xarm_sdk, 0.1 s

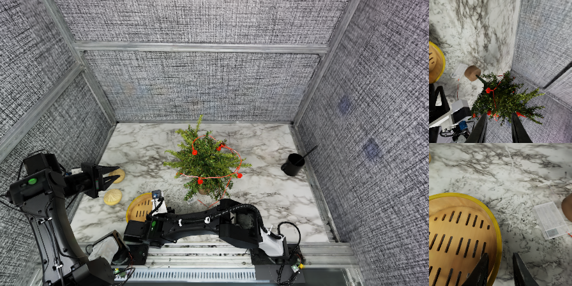R 149 146 85, 72 14 -68, 21 -98 2, 27. L 199 281 295, 65 -53 -55, 63 -2 77, 28. Camera -138 -51 860, 64 -1 -77, -1 -100 1
right.set_servo_cartesian([148.6, 146.0, 84.7, 178.2, -47.4, 13.1])
right.set_gripper_position(243)
left.set_servo_cartesian([199.2, 281.1, 295.1, 125.3, 18.7, 63.5])
left.set_gripper_position(249)

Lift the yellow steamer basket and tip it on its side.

right.set_servo_cartesian([164.3, 151.0, 79.8, 178.3, -47.4, 13.5])
right.set_gripper_position(249)
left.set_gripper_position(247)
